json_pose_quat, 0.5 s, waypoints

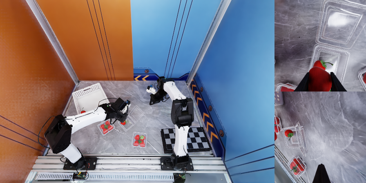R 388 -162 130, -8 49 -87, 48 -74 -47, 0. L 291 44 107, 36 -24 -90, -57 -82 -1, 35. Camera -132 -66 892, 65 1 -76, 1 -100 -1
{"right": {"position": [0.388, -0.162, 0.130], "rotation": [0.256, -0.933, -0.251, -0.025], "gripper": 0.000}, "left": {"position": [0.291, 0.044, 0.107], "rotation": [0.063, 0.930, -0.293, 0.211], "gripper": 0.035}}

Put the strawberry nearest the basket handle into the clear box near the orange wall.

{"right": {"rotation": [0.255, -0.933, -0.251, -0.025]}, "left": {"position": [0.293, 0.030, 0.090], "rotation": [0.073, 0.925, -0.295, 0.229], "gripper": 0.032}}
